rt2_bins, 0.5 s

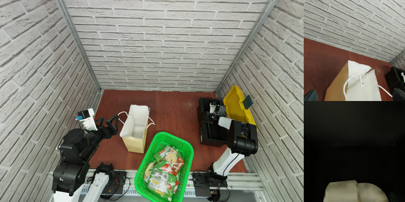R 447 -410 44, 66 -10 -75, -14 -99 2, 61. L 188 255 391, 94 -25 -21, -13 -87 48, 88. Camera -99 60 890, 63 0 -78, 2 -100 2

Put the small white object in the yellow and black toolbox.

0 129 128 128 127 128 128 197 128 128 128 128 128 128 0
